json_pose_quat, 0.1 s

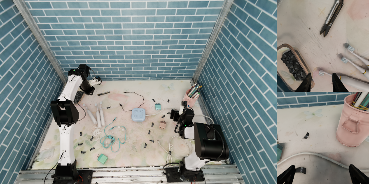R 377 -348 62, 88 -10 -47, -12 -99 -1, 92. L 523 291 111, 24 4 -97, -64 -74 -19, 36. Camera -133 -47 881, 65 -2 -76, -3 -100 0
{"right": {"position": [0.377, -0.348, 0.062], "rotation": [0.026, 0.854, -0.052, 0.516], "gripper": 0.092}, "left": {"position": [0.523, 0.291, 0.111], "rotation": [0.060, -0.928, 0.354, -0.104], "gripper": 0.036}}

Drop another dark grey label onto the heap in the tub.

{"right": {"position": [0.377, -0.348, 0.063]}, "left": {"position": [0.477, 0.221, 0.085], "rotation": [0.018, -0.824, 0.566, -0.008]}}
